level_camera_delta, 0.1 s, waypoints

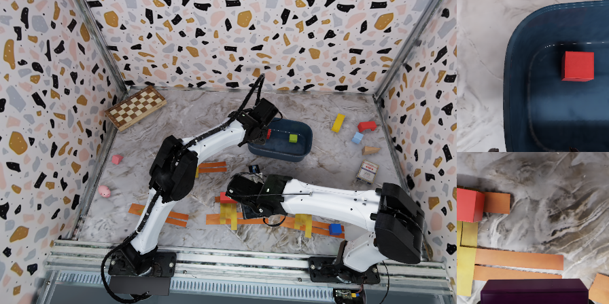R 76 795 307, -1 95 32, 99 -4 15, 59. L 73 791 583, 10 82 56, 97 5 -25, 41. Camera 893, -2 84 54, 100 2 0

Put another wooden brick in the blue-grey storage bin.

R522480538501498502489 L438472466507500494499
